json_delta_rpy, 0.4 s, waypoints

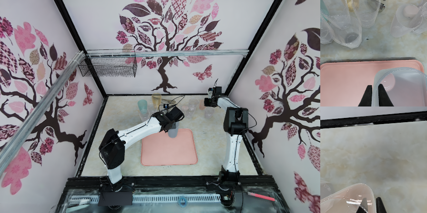R 585 -341 64, 59 7 -81, -1 -100 -9, 13. L 320 7 180, 57 -6 -82, -1 -100 7, 9. Camera -138 47 896, 64 0 -77, -1 -100 -1

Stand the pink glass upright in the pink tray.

{"right": {"position": {"x": -4.3, "y": 0.3, "z": 52.2}, "rotation": {"roll": -0.4, "pitch": 1.3, "yaw": 0.0}, "grip": 0.08}, "left": {"position": {"x": -5.3, "y": -14.1, "z": -38.3}, "rotation": {"roll": 1.9, "pitch": -1.1, "yaw": 1.6}, "grip": 0.04}}
